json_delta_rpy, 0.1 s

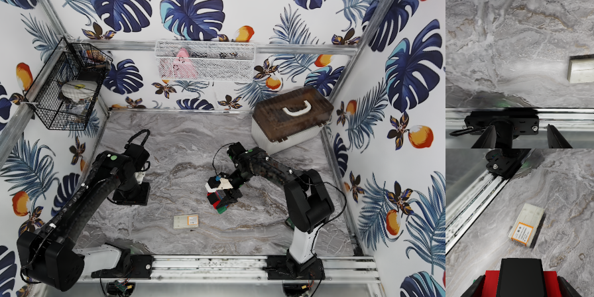R 216 -14 124, -40 68 -61, 88 47 -5, 63. L 178 248 171, -5 2 -100, 0 -100 -2, 49. Camera -123 -25 946, 57 -2 -82, 1 -100 2

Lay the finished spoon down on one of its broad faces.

{"right": {"position": {"x": 2.2, "y": 1.9, "z": -3.4}, "rotation": {"roll": -3.6, "pitch": -1.5, "yaw": -1.2}, "grip": 0.54}}
